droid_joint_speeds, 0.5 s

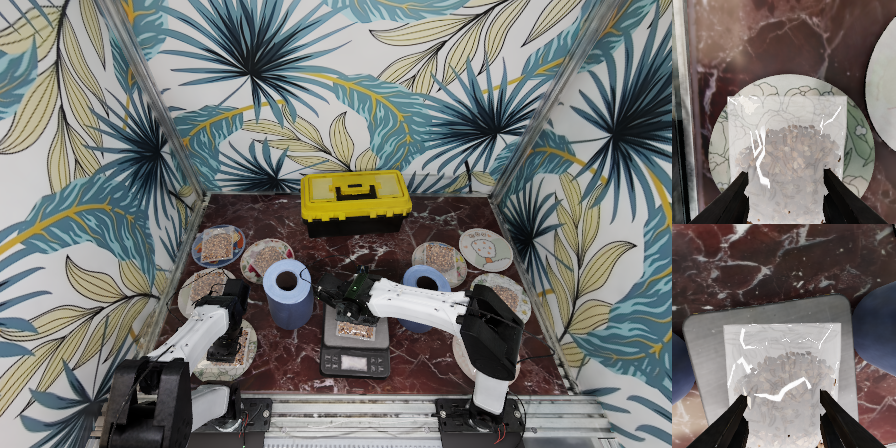R joints 60 108 79 -55 19 68, 234 -14 68, 31 -9 -95, -17 -99 4, 59. L joints -2 70 31 -52 -20 -95, 153 352 24, -3 33 -94, 100 4 -2, 60. Camera -97 54 880, 62 -1 -78, 0 -100 1

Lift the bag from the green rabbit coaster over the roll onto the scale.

[-0.13, -0.17, 0.62, -0.74, 0.03, -0.23, 0.52, -0.17, -0.28, 0.56, -0.64, 0.07, 0.39, 0.52]
